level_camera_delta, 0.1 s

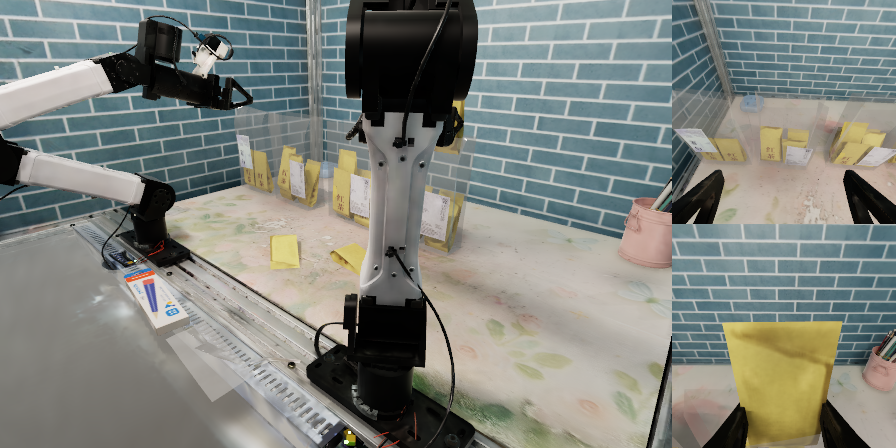R 203 110 756, 68 6 73, 73 -2 -68, 52. L -227 85 933, 66 27 70, 74 -4 -67, 92. Camera 377, 0 39 92, 100 0 0

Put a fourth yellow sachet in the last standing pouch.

R499495501502499499487 L500500500500500500501
